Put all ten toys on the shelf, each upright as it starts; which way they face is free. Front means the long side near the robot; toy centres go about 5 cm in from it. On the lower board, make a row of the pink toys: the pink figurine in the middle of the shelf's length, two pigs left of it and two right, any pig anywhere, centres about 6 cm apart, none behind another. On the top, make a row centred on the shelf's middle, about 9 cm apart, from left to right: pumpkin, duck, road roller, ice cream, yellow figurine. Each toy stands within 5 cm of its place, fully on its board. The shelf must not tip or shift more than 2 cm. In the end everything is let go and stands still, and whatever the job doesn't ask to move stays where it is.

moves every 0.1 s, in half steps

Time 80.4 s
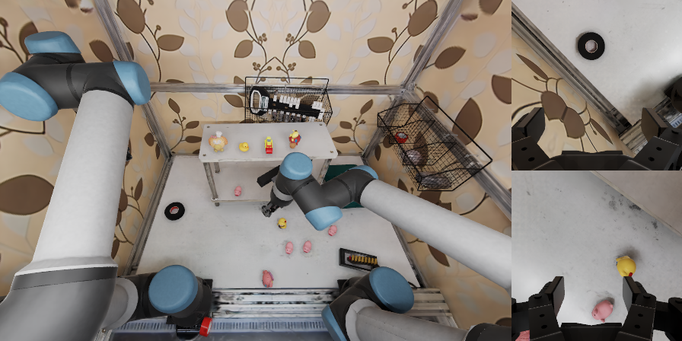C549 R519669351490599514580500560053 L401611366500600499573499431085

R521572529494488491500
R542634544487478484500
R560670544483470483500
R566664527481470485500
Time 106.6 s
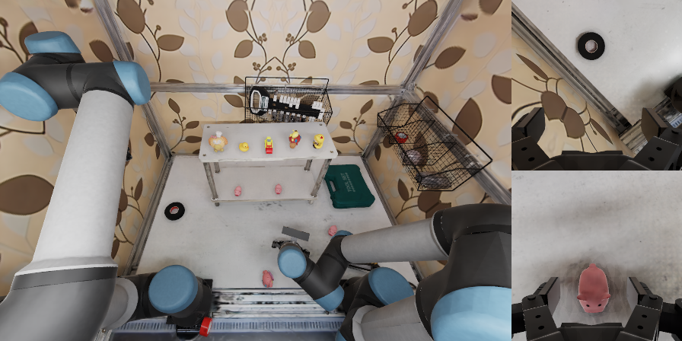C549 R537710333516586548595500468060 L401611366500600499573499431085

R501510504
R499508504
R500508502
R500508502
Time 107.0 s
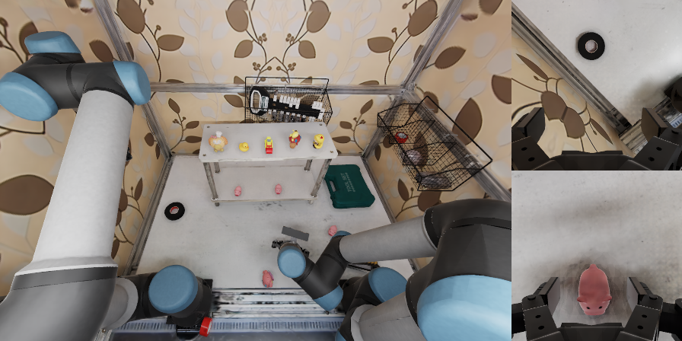C549 R537712333516586548595500468060 L401611366500600499573499431085

R500508502
R500506502
R500506502
R500506502
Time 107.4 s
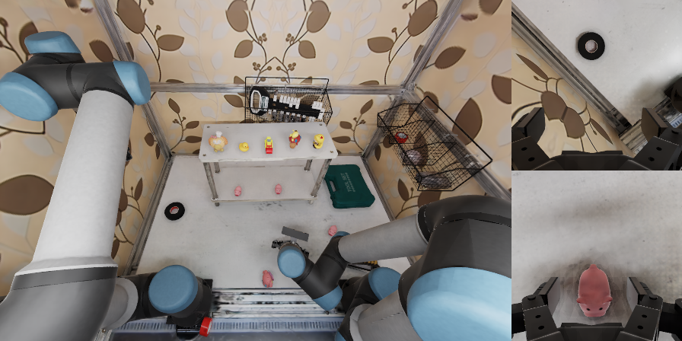C549 R537713334516586548595500468060 L401611366500600499573499431085

R500504502
R500504502
R500504502
R500506502
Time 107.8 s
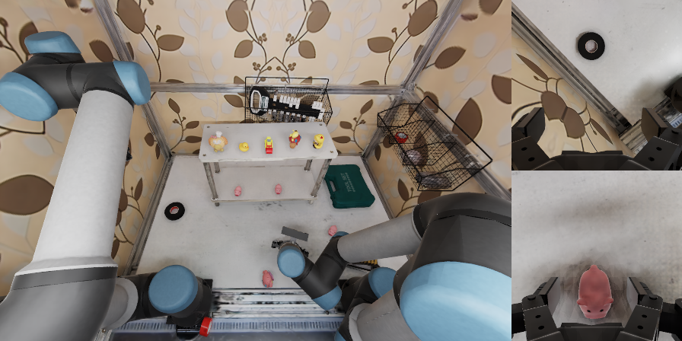C549 R537713334516586548595500468060 L401611366500600499573499431085

R502506502
R502508502
R502506502
R500506502
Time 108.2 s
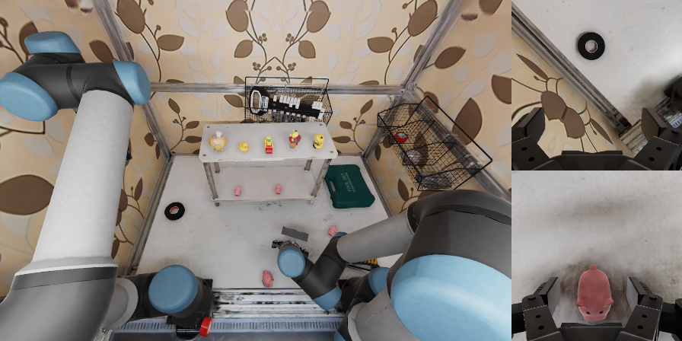C549 R537714334516586548595500468060 L401611366500600499573499431085

hold
hold
hold
hold
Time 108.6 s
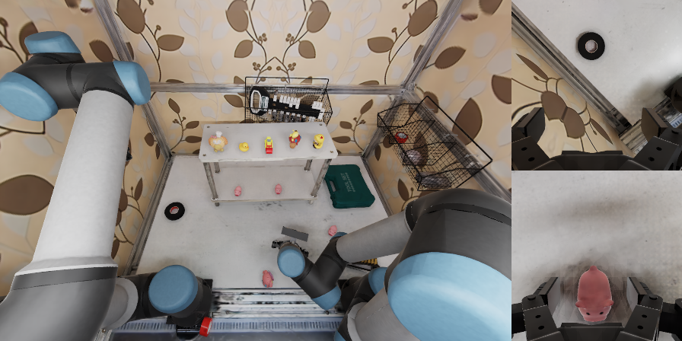C549 R538715334516586548595500468060 L401611366500600499573499431085

R500500500500498500460
R500500500500498500460
R500500500500500500460
R500500500500500500460
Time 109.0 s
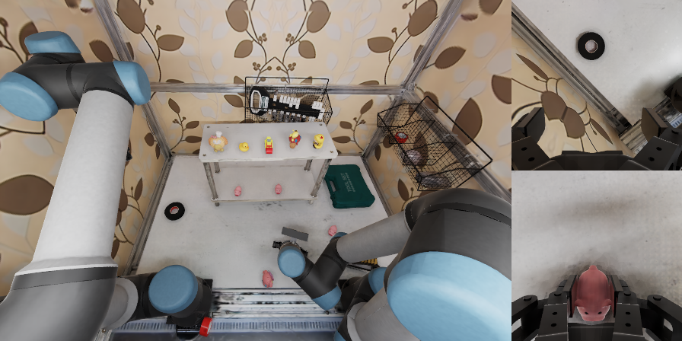C549 R538715334516587547595500468027 L401611366500600499573499431085

R500498500500500500471
R500498500500500500475
R500498500500500500475
R500498500500500500475
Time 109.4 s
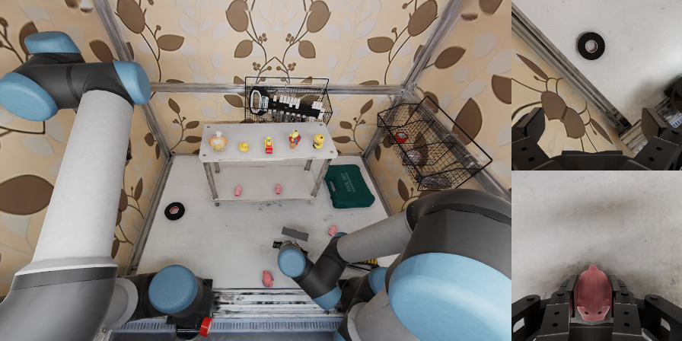C549 R538715334516587547595500468026 L401611366500600499573499431085

R498488502
R498480502
R485462519498498502490
R471452533496494503490
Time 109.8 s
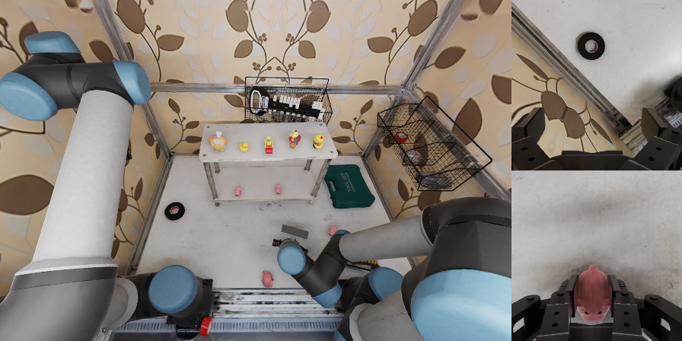C549 R536710336515587547595500469026 L401611366500600499573499431085

R454440553494492503490
R449436559494490501490
R444434566492490501490
R444436566492490501490
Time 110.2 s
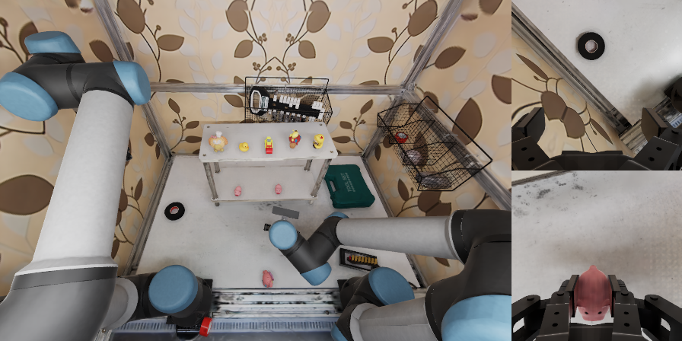C549 R527699347512589544597500475026 L401611366500600499573499431085

R442438567492490503490
R442438567492490503490
R448444562492490503490
R453450557492492501490
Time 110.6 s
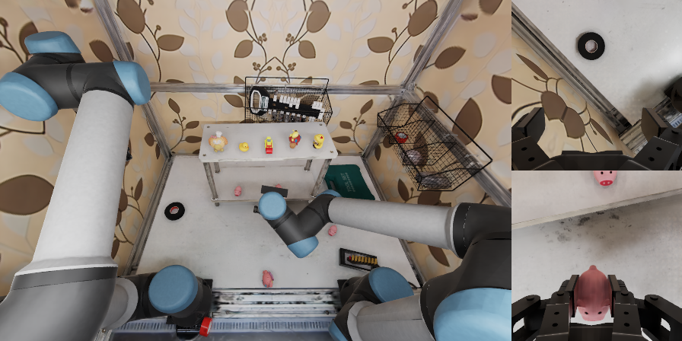C549 R517688359507591540598500481026 L401611366500600499573499431085

R473472533496494501490
R488488514
hold
hold
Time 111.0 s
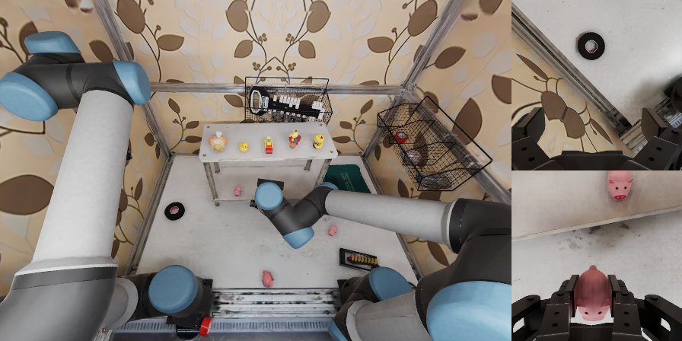C549 R514686362507592539599500483026 L401611366500600499573499431085

hold
R489502520502498500490
R462514572506490499490
R429534632512482500490
R415554667516476499490
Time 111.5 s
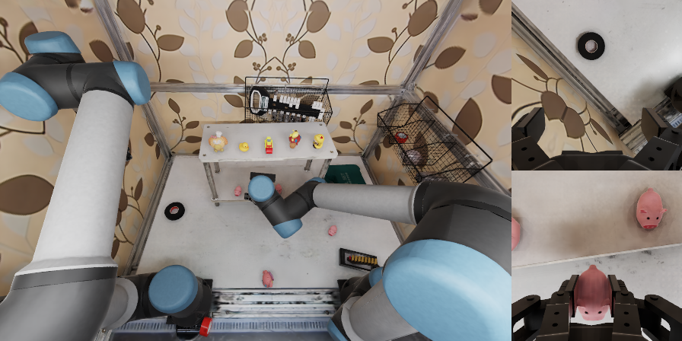C549 R506690377504590544600501490026 L401611366500600499573499431085

R426564659516478497490
R453552614512484498490
R479528554506492499490
R494508513
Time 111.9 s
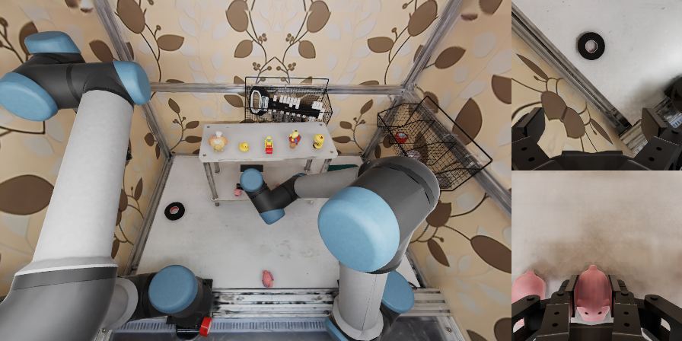C549 R498697395500587550600500499026 L401611366500600499573499431085

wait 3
R500502500
R500504500
R500504500
R500504500
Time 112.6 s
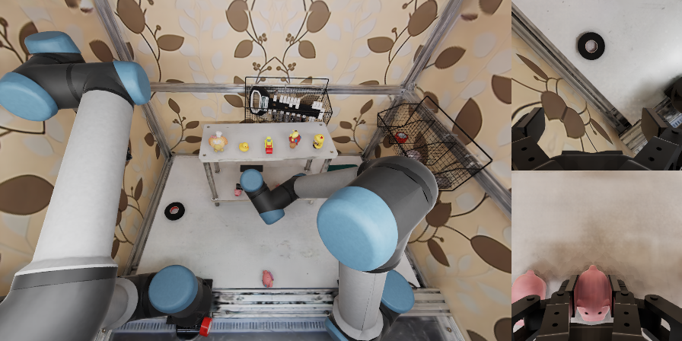C549 R498698395500587550600500500026 L401611366500600499573499431085

R500504500
R500504500
R500504500
R502504500
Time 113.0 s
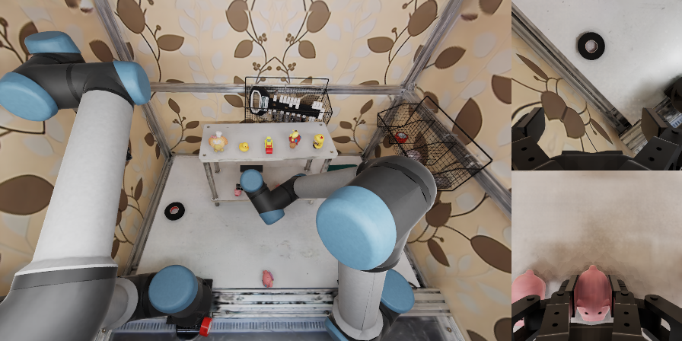C549 R498698395500587550600500500026 L401611366500600499573499431085

R502506498
R502506498
R500506498
R502506500
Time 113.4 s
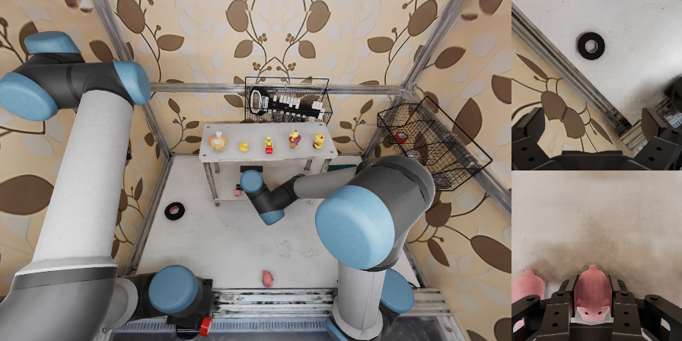C549 R498699395500587550600500500026 L401611366500600499573499431085

R502508500
R502506500
R502506498
R500500500
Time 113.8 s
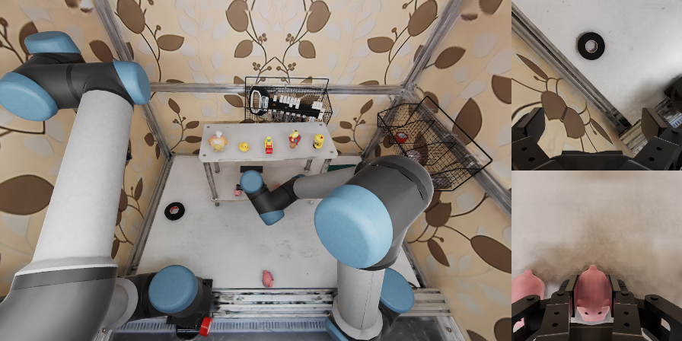C549 R498699396500586550600500500026 L401611366500600499573499431085

hold
hold
hold
hold
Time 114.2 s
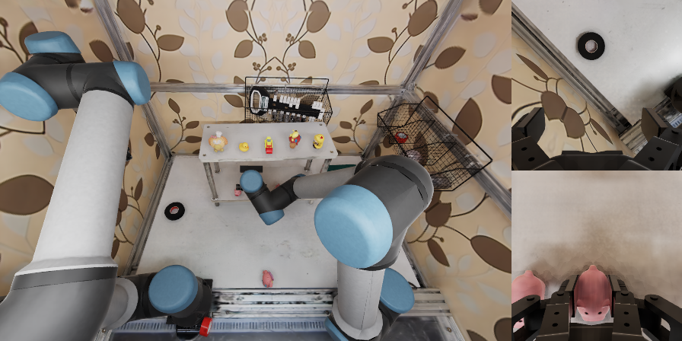C549 R498699396500586550600500500026 L401611366500600499573499431085

R502500498500500500524
R502500498500500500524
R501496494500500500524
R500490490500500500515
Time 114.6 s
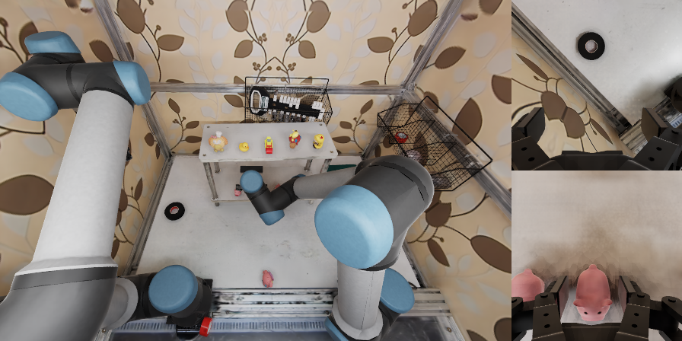C549 R498699395500587550600500500047 L401611366500600499573499431085

R507474470502506500500
R517462457504512499500
R536444437510526498500
R549434431512534500500
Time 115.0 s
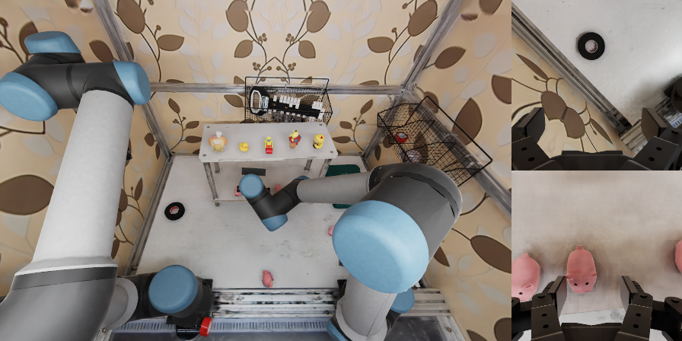C549 R502692387506585553599500489049 L401611366500600499573499431085

R563426428514538498500
R570428435512538498500
R572434445511534496500
R567442454510532498500
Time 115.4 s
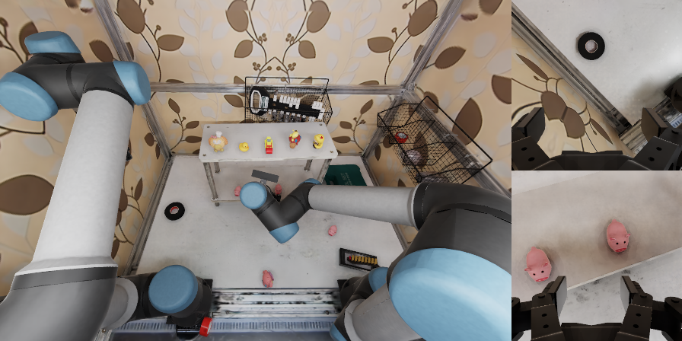C549 R515680375520580556594500466049 L401611366500600499573499431085

R540466475506518499500
R516484489502508500500
hold
hold
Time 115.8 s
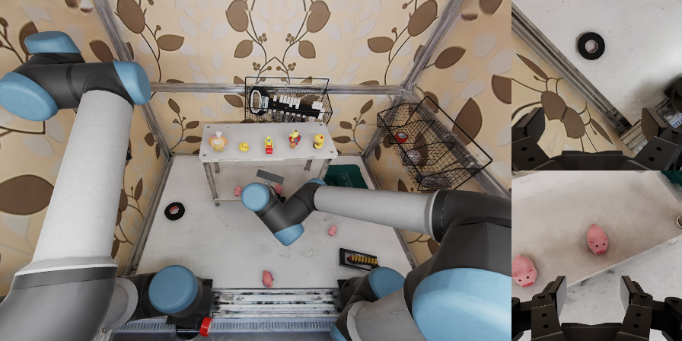C549 R518677373524580556592500461049 L401611366500600499573499431085

hold
hold
R504502501500504502500
R519510503498512502500
R539524505496524503500
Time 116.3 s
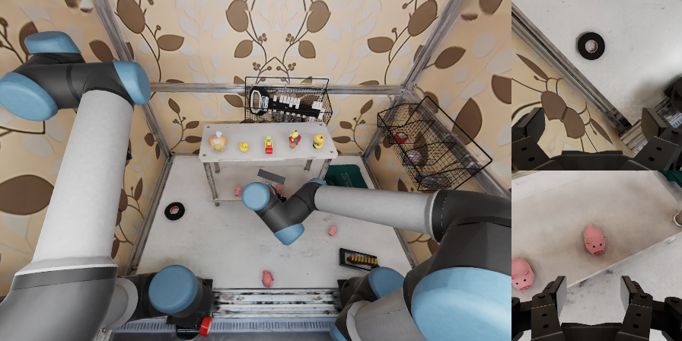C549 R520678373526580554590500457049 L401611366500600499573499431085

R562538508494534503500
R580550506495546505500
R596556502493556505500
R607562496492566503500
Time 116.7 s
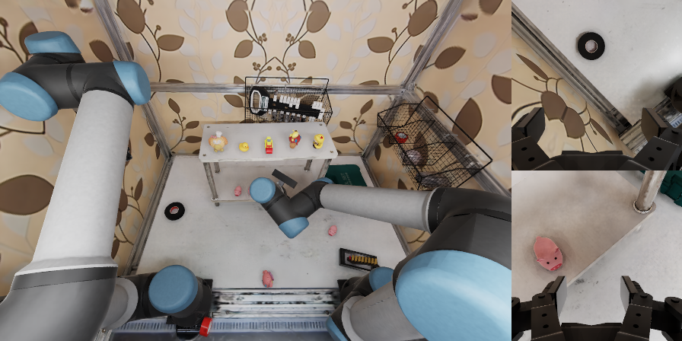C549 R535686374538583542573501432049 L401611366500600499573499431085

R616564488494570501500
R622564479496574499500
R622562469495576497500
R621558459497578494500
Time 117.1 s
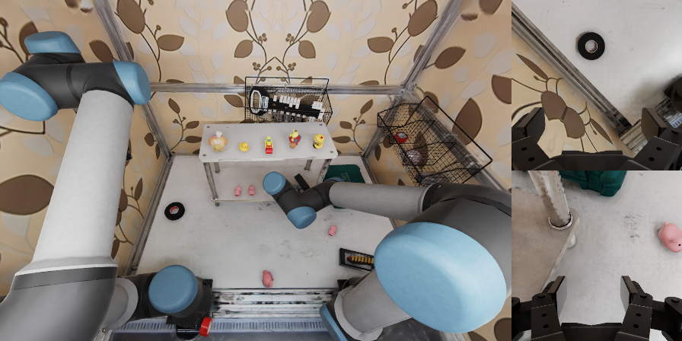C549 R554696371551583521540499408049 L401611366500600499573499431085

R613552450499578492500
R604544446501574492500
R592538444500568490500
R580532444500562488500
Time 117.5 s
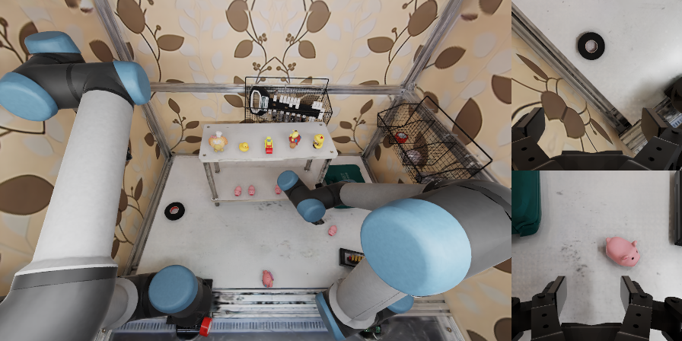C549 R575704361560580492488499401049 L401611366500600499573499431085

R568526446498554488500
R553520454498544490500
R538514463499532492500
R522510476499520494500
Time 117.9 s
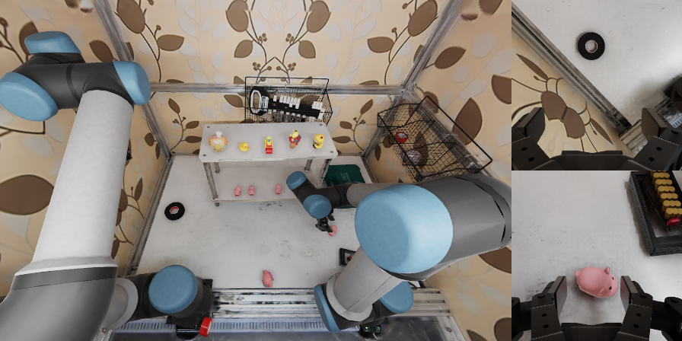C549 R584707353560576476463500407049 L401611366500600499573499431085

R510506488499508496500
R503504495
hold
hold
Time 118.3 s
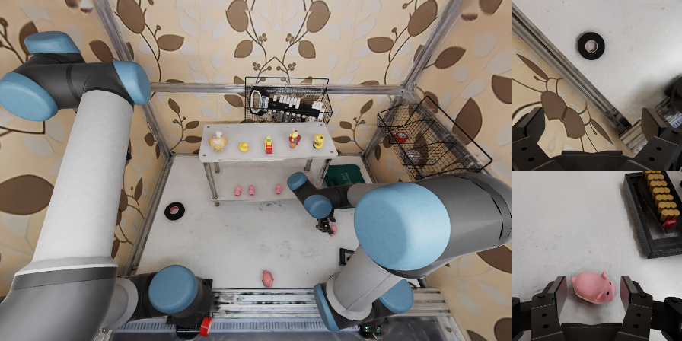C549 R585708352561575475461500408049 L401611366500600499573499431085

hold
hold
R504506497500502500527
R506510499500502500527
R508512499500500500525
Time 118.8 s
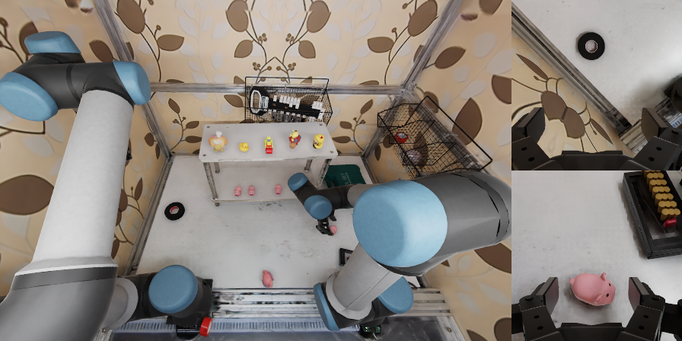C549 R586709352561575474460500408069 L401611366500600499573499431085

R506512499500500500513
R506512499
R504510499
R504508499
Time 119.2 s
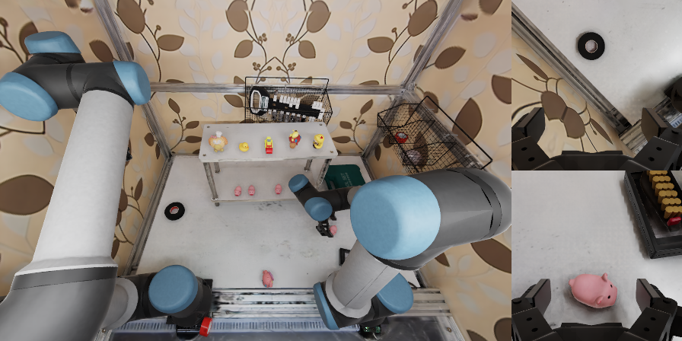C549 R587711352561575474460500408076 L401611366500600499573499431085

R504508499
R504508499
R504508499
R504506499
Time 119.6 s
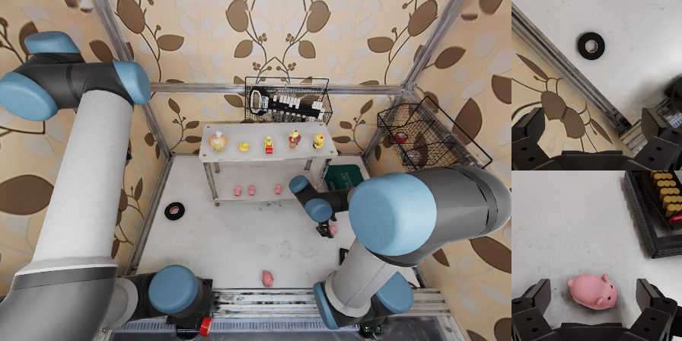C549 R587712351560575474460500408076 L401611366500600499573499431085

R504506499
R502504500
R502504500
R502504500
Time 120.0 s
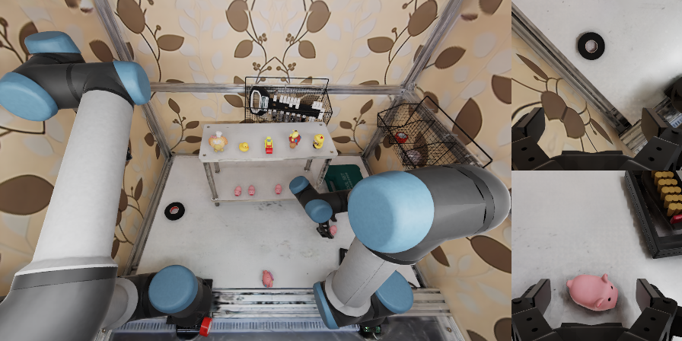C549 R587713351560575474460500408076 L401611366500600499573499431085

R504504499
R502504502
R502506502
R502506500
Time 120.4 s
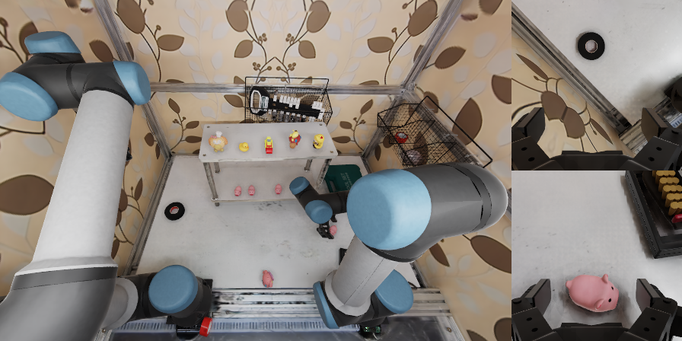C549 R588714351560575474460500408076 L401611366500600499573499431085

R504504499
R504504499
R502504502
hold
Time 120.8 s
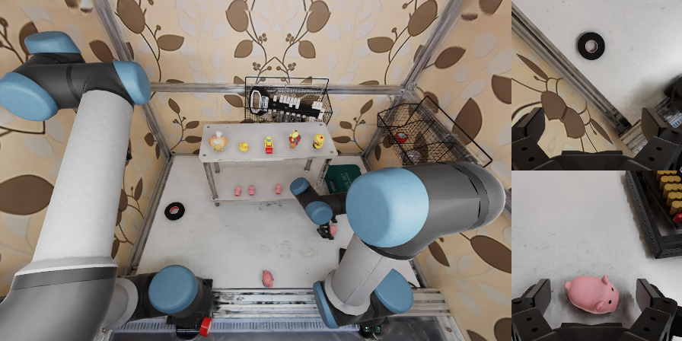C549 R588715351560575474460500408076 L401611366500600499573499431085

hold
hold
hold
R500500502500500500460
R500500502500500500460
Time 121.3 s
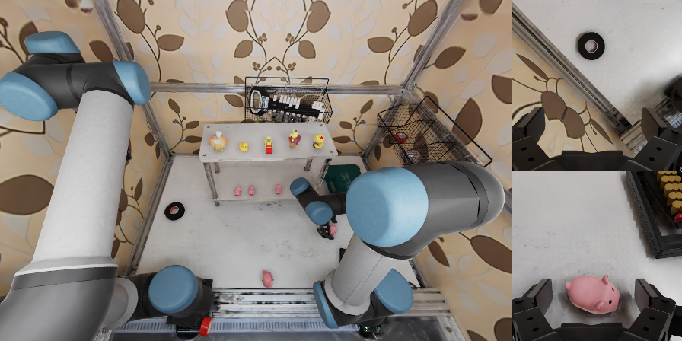C549 R588715351561575474460500408066 L401611366500600499573499431085

R500498502500500500460
R500498500500500500460
R500498500500500500460
R500498500500500500463
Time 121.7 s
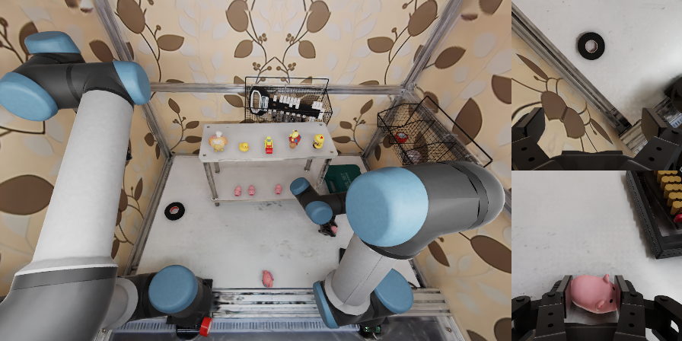C549 R588715351561575474460500408037 L401611366500600499573499431085

R500498500500500500463
R500498500500500500463
R500488500
R498478500
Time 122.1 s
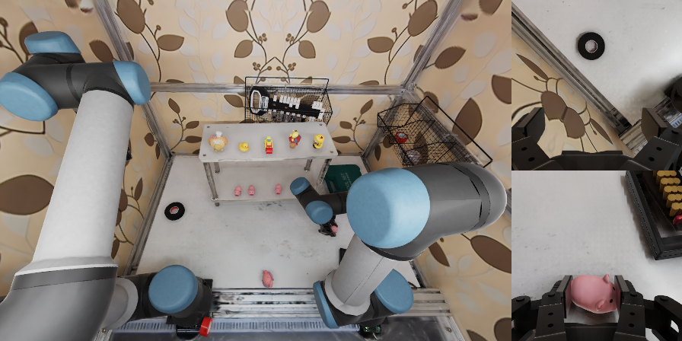C549 R588714351561575474460500408037 L401611366500600499573499431085

R496458501503490506490
R492446499504482510490
R483432493504474513490
R474428488505470515490
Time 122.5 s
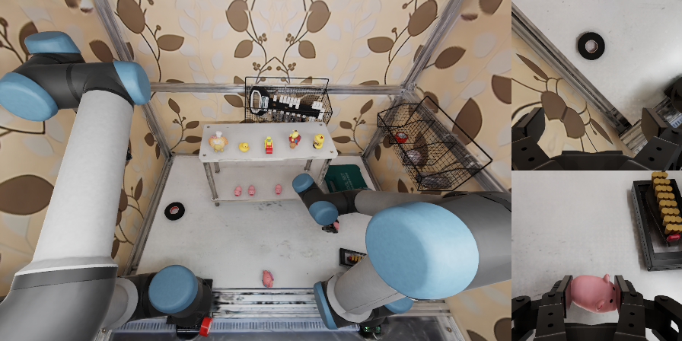C549 R586703351559579482471500404037 L401611366500600499573499431085

R464430480503468518490
R459434477503466518490
R455446475501470516490
R455452477502472514490
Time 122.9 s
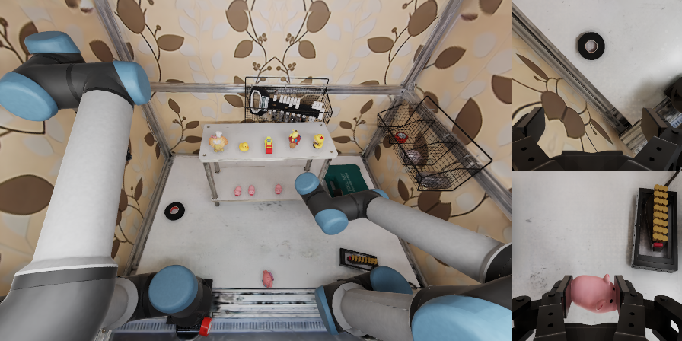C549 R579692347552585495491500400037 L401611366500600499573499431085

R471474485499484508490
R486490492501494504490
hold
hold
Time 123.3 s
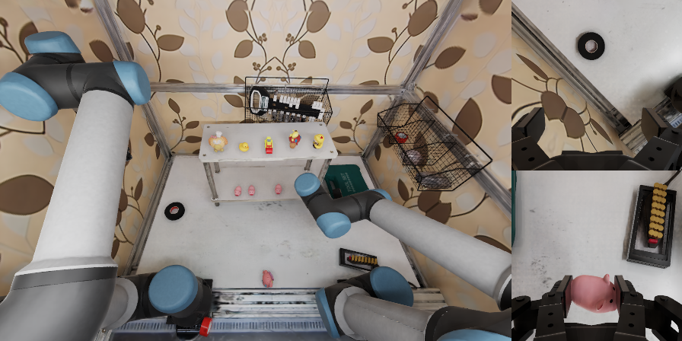C549 R577689346550587498495500400037 L401611366500600499573499431085

hold
hold
R497500509500496500490
R488500535500486498490
R474500571501472496490
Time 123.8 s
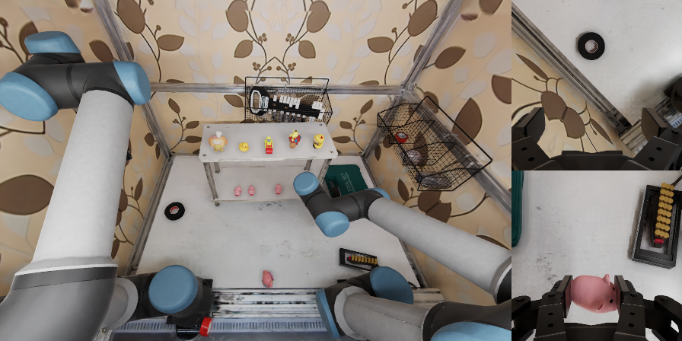C549 R575689349550586501501500400037 L401611366500600499573499431085

R458502607503458493490
R443506630505450491490
R431512642506446489490
R421518641506444487490
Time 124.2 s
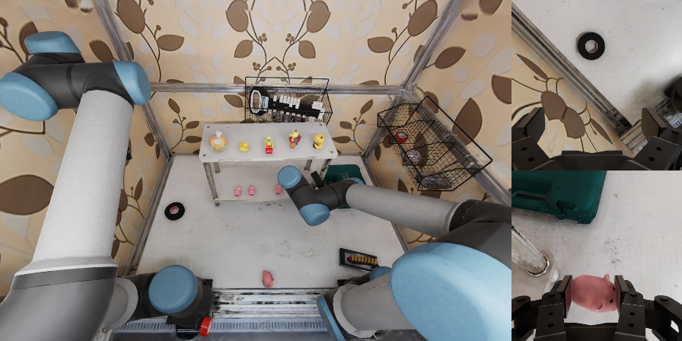C549 R565691373552583519532502405037 L401611366500600499573499431085

R415524632506444485490
R416530614505450483490
R423532592506458485490
R439528567504468487490
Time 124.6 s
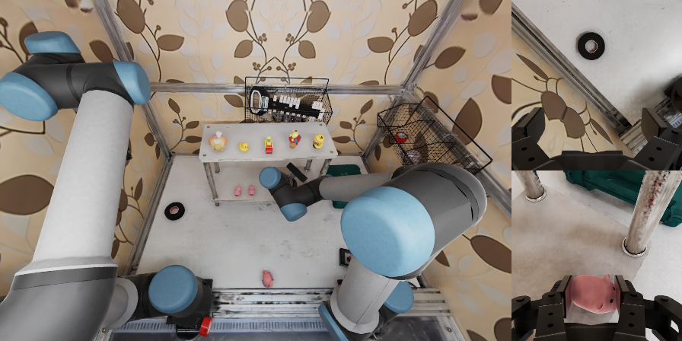C549 R550696393551577538559501419037 L401611366500600499573499431085

R460518541503480491490
R483508519501490496490
R495502507
hold
